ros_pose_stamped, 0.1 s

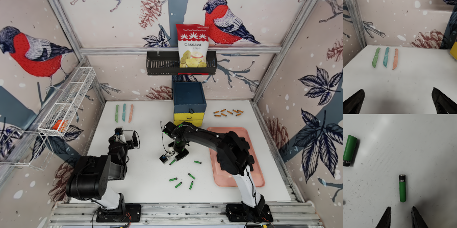R 263 33 39, -14 14 -98, 78 62 -2, 30. L 371 318 120, 98 6 -18, 7 -100 2, 95. Camera -116 53 880, 64 1 -77, 0 -100 -1
right_pose: {position: {x: 0.2628, y: 0.0326, z: 0.0387}, orientation: {x: -0.434, y: -0.895, z: -0.034, w: 0.096}}
right_gripper: {position: 0.0300}
left_pose: {position: {x: 0.3711, y: 0.3178, z: 0.1199}, orientation: {x: -0.769, y: -0.033, z: -0.638, w: 0.013}}
left_gripper: {position: 0.0949}

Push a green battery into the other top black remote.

right_pose: {position: {x: 0.2602, y: 0.0421, z: 0.0343}, orientation: {x: -0.416, y: -0.902, z: -0.045, w: 0.108}}
right_gripper: {position: 0.0305}
